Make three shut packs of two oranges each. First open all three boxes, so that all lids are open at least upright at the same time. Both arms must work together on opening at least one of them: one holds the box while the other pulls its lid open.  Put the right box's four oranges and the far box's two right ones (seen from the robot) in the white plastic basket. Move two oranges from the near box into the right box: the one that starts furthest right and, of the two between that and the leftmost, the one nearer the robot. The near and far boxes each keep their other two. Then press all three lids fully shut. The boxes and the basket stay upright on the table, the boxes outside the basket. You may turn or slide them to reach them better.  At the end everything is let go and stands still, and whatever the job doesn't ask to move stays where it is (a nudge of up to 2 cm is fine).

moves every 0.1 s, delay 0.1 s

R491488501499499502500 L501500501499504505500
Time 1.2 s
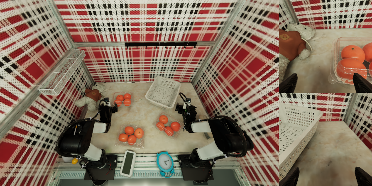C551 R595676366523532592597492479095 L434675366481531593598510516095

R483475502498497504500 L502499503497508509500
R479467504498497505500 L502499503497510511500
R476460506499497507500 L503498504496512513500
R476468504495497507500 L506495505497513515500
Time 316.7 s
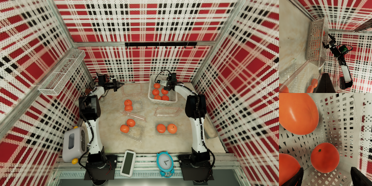C551 R570679429502567574526428565080 L465658407592518534516402509000

R495523492492497501500
R495523492492497501500
R496522491492497501500
R497521490492498501500
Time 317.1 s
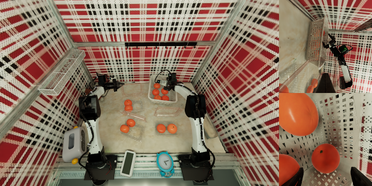C551 R569679429501567574526428565080 L465658407592518534516402509000

R498520491493499500500
R499520491493499500500
R499520491493499500500
R499505490493499500500 L504495494
R499490489493499499500 L508489488
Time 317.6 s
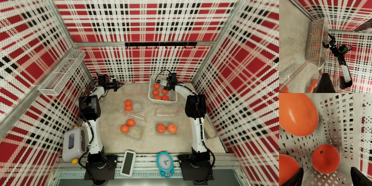C551 R569679429500568574526429565080 L465658407592518534516402509000

R499477488494499499500 L511485483
R497469480494499500494 L509477473
R494460475496498500494 L509471464505499500500
R492453474499498501487 L508473464506499500500
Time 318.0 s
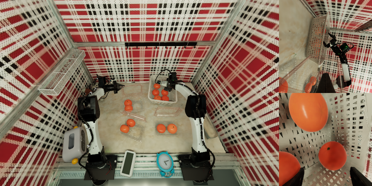C551 R570681424500576565525437573077 L466659400592519533515402514000

R489447467499497501487 L507479466506499500500
R486446463499495502487 L506487468506500501500
R485446461498495503487 L506495465504500501500
R488451470500495503487 L506495474504500501500
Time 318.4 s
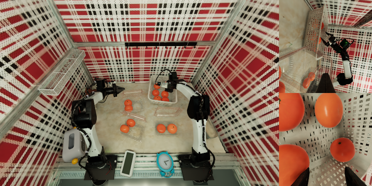C551 R568678413498583556522446581058 L468656388592518534514402513000

R488454469499495502487 L507495480505501504500
R488456466498495502487 L509496484506502507500
R487455460496494502487 L510501482504503510500
R489454469499495502487 L509503483502503509500
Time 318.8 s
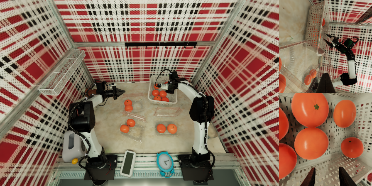C551 R565675401495589546519456588038 L470656382592520533518402511000

R489453468499494503487 L509505485500504511500
R490455465498494502487 L510505488499505513500
R489456459496493502487 L511503489499506516500
R490458467499494502488 L509502491500505513500
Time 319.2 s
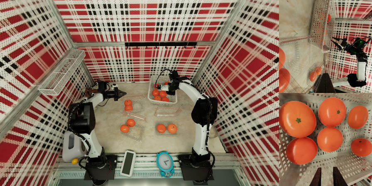C551 R562670391491593535515466593018 L473657378591529529528404511000

R490459464499494502491 L509509488497505514500
R490461461498494502494 L508514488495506515500
R489461456496494502495 L510513488496506517500
R490463466499495502500 L508513490496506514500
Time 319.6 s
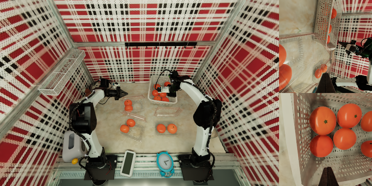C551 R560666379489596525510476597001 L476657376588541524540409508000

R491464464500495502500 L507518488494505514500
R492466461499495502500 L507520489493505515500
R491465455498495502500 L508519489494506517500
R491465465501496502504 L507516490495505514500
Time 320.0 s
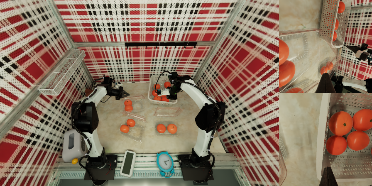C551 R557662366488598514505487599000 L480659374582554517554416507000

R492467464502497502500 L506516489495506514500
R492469461503498502500 L505517489494506516500
R491469455503498502500 L507517489494506517500
R492469466505499503500 L506515489495505514500
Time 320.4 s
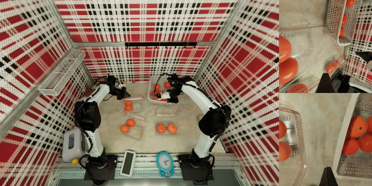C551 R554659354488599508500492600000 L483661372576565511564424505000

R495472482506500503500 L507517486494506518500
R499478494507502503500 L508519486493508522500
R500483499506502503500 L507529482494507519500
R499482500506502503500 L504536476494505514500
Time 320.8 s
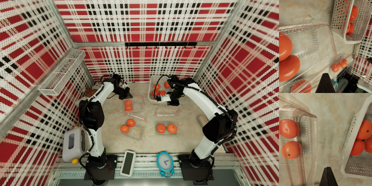C551 R553657349488599507498492600000 L486663370567574506574433502000

R499481500507502503500 L497537476493502510500
R499481501507502503500 L495529484497500507500
R499482501507502502500 L496517494502500504500
R499486501506501502500 L497513496503500502500
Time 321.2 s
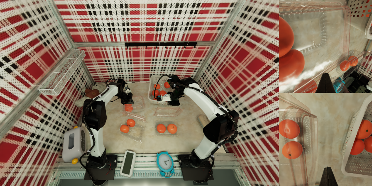C551 R553655348487599509500491600000 L487675363560580496580440504000

R499493502503501501500 L498506497503500501500
R499499502 L499504498503500501500
R499501503 L498504497
R499501503 L498505496
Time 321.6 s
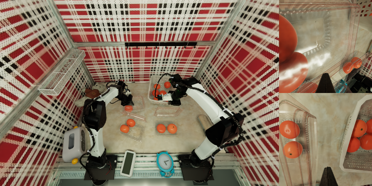C551 R554652348486598512501488599000 L487679363560580497580441504000

R499501503 L498505496
R499501502 L499505496
R499501502 L499507495
R499501502 L498507495
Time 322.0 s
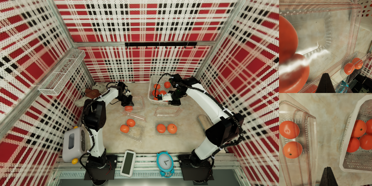C551 R553652348486598513501487599000 L487680363560580499580440502000

R500502502 L498507495
R500502501 L497506494499499503500
R500503500 L497506494499499503500
R500502500 L497506494498499503500
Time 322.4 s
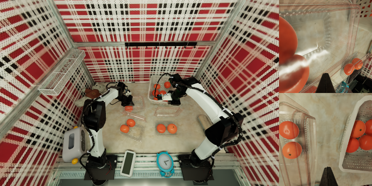C551 R553652349486598513501487599000 L488680363561579500579439501000

L497507494498499503500
L497506494498500503500
L497506494498500503500
L498505494497500503500
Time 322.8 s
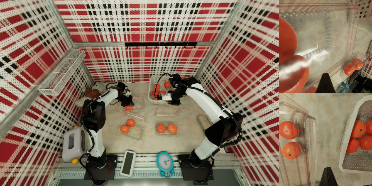C551 R553652349486598513501487599000 L488680363561579501579439501000

L498505495497500503500
L498505495497500502500
L498505495497500502500
L498505495497500502500
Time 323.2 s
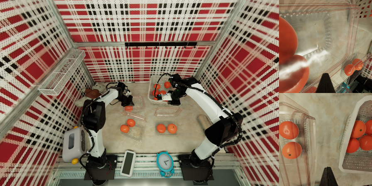C551 R553652349486598513501487599000 L488680363561580501580439501000

R498502493 L498490495497500502500
R496504487501500500500 L499475494498501502500
R495505483 L499467495498501502500
R498499479 L503455494502505503500
R499492479504500501500 L508445495507509504500
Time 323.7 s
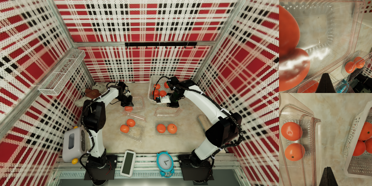C551 R551656345487599510500490600000 L486678360556583497583444504000

R500490477504501501500 L511441492509512505500
R500494469503501501500 L511443484510515505500
R501500461 L509447478511517506500
R502501464 L505458479509515505500
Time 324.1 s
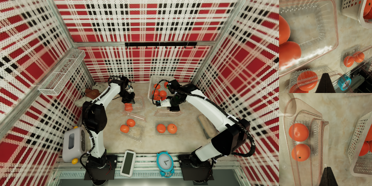C551 R551656337487598511499488599000 L490666358549587496587451491000

R502505466503501501500 L504464476510515504500
R501510467503502501500 L503469473511516502500
R501514468 L502472474511515501500
R500516470502502501500 L502476467511516500500
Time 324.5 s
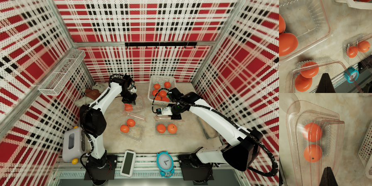C551 R551659324487599511498489599000 L491658350541591495588459474000

R500519474503503502500 L502481464511517499500
R500522474503502502500 L502484462511517499500
R500525478503502502500 L504483479510512497500
R499524484504502503500 L505484496509507495500
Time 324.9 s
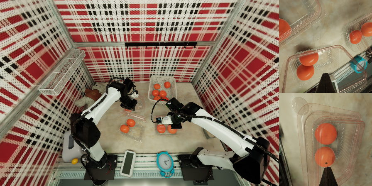C551 R551667314488599510498490599000 L491655335536593494584465458000

R499523490504503503500 L505488506507503495500
R498519495504503503500 L506491507505502495500
R497515499504502503500 L506490506505502495500
R498512501504502503500 L505489507504501494500
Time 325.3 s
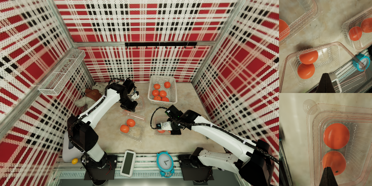C551 R551677309488599510499489599000 L491655334535593496582467454000

R498507501504501502500 L505489506504501495500
R499506501503501502500 L505490504503501495500
R499505501503500502500 L504491503502500496500
R501507500 L503492502502500497500
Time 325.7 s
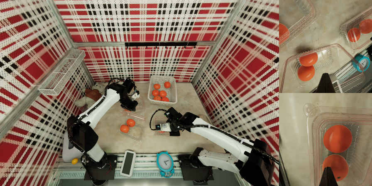C551 R550679309487598512499488599000 L492654335537593497581466452000

R501508499 L501495502
R501510498 L500498501
R501511498 L500500500
R502511498
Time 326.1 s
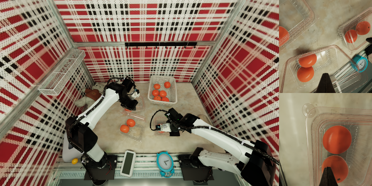C551 R550680309485598514500486599000 L492652336540592499580465452000

R502511497
R503511496
R504511496
R504511495
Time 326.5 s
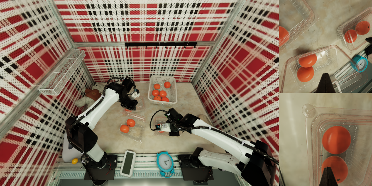C551 R550680310484598515500484599000 L492652336540592499580465452000

R504511495
R504511495
R504511495
R505496494498501498540 L498504492
R505481493498501498540 L497508485499500501500
R506480490496500498540 L496509484
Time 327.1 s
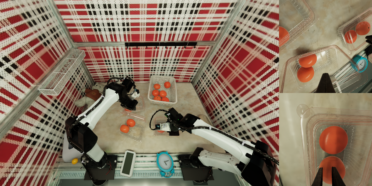C551 R549679311484597517500483598028 L492652335540592499580465451000

R510472485496500499540 L494510480
R513465484498500500540 L494512479
R514459482499500501528 L492513476
R516455480499500501512 L491515472
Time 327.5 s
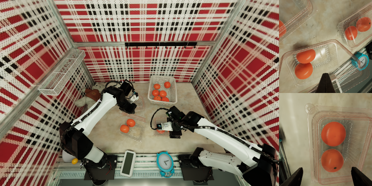C551 R551671308486598515500485599086 L490654329540592499580464451000

R518457478 L490519470
R519460477 L489522469
R516474481497500499500 L489527470
R512486485497500499500 L489532472
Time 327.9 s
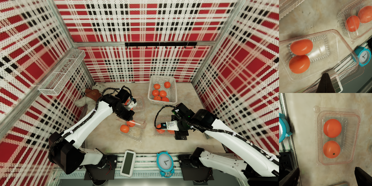C551 R554657304485598516500484599094 L487658319540592498580464451000

R508496489497500499500 L490533473
R505497493 L492535478
R503496496 L494534484
R502496497 L495533489
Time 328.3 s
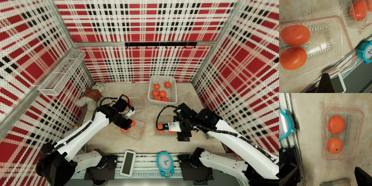C551 R557656301487598514500486599094 L484667309540592497579464451000

R501496497 L497530493
R500496498 L498525497
R500497500 L498522498
L498517499
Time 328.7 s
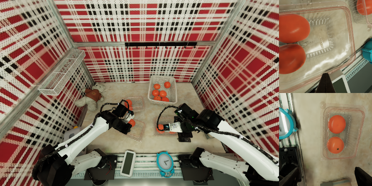C551 R557655300486598514500486599094 L483675306540592498580464452000

L498516499
L498515498
L497516497
L496517496
